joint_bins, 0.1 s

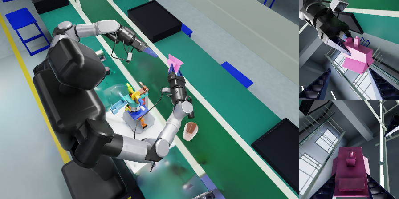R joints -51 -31 34 -63 -156 37 23, 570 26 374, 45 89 8, -69 29 66, 43. L joints -45 73 -28 -99 -56 -40 95, 498 117 420, 42 -81 -40, 51 58 -64, 67. Camera 26 -536 1228, 29 45 -84, 83 -55 0

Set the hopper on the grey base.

127 122 130 129 126 143 132 69 143 116 141 134 141 119 154 164
